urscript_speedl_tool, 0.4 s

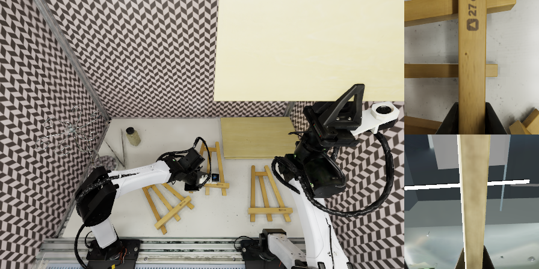R 246 192 250, 1 -100 5, 0 5 100, 9. L -14 791 358, 42 90 14, -7 18 -98, 20. Camera 881, -1 78 63, 100 1 0

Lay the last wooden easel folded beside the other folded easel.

speedl(in_tool([0.000, 0.000, 0.000, 0.00, 0.00, 0.00]), a=5) # right
rq_move(255) # right
speedl(in_tool([0.055, 0.189, 0.021, -0.03, 0.05, -0.08]), a=5) # left
rq_move(255) # left
